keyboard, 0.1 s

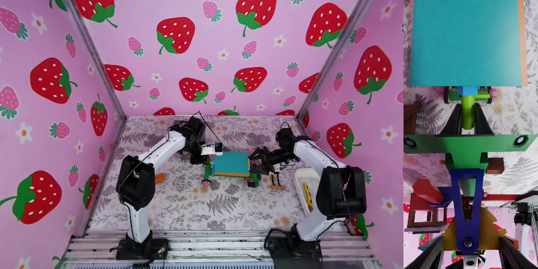R 219 740 432, -79 62 4, -8 -3 -100, 67. L 20 744 450, 51 86 -4, -8 0 -100, 15. Camera 885, -1 77 64, 100 1 0

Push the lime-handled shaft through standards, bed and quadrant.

R> x40 L> a1 x15
